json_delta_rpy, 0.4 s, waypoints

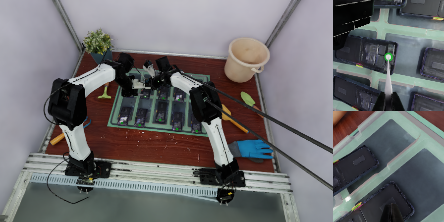R 480 76 41, 28 61 -74, 74 -63 -23, 0. L 381 133 85, 15 -29 -95, -99 -11 -12, 8. Camera -147 -45 872, 48 1 -88, 6 -100 2

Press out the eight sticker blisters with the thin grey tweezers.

{"right": {"position": {"x": -2.0, "y": 0.0, "z": -12.5}, "rotation": {"roll": -0.8, "pitch": 1.2, "yaw": 0.5}}, "left": {"position": {"x": -0.2, "y": -0.7, "z": -14.5}, "rotation": {"roll": 0.3, "pitch": 2.0, "yaw": 0.0}, "grip": 0.00}}
